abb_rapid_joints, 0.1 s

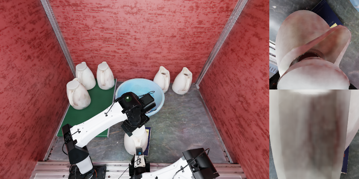R joints 104 111 77 -71 54 108, 60 24 112, 83 4 -56, 6 -100 1, 23. L joints -58 97 107 -92 0 -97, 164 32 248, 8 -13 -99, 61 -78 15, 76. Camera -125 66 867, 67 -3 -74, -2 -100 3
T_ROB_R: MoveAbsJ [103.8,111.2,76.5,-71.0,54.0,108.4], vmax, fine, tool0;
T_ROB_R: g_MoveTo 23.3;
T_ROB_L: MoveAbsJ [-58.0,96.5,107.4,-91.6,0.3,-96.8], vmax, fine, tool0;
T_ROB_L: g_MoveTo 76.2;

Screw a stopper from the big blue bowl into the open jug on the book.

T_ROB_R: g_MoveTo 0.0;
T_ROB_L: MoveAbsJ [-57.7,98.4,105.7,-91.7,0.7,-96.1], vmax, fine, tool0;
T_ROB_L: g_MoveTo 36.0;
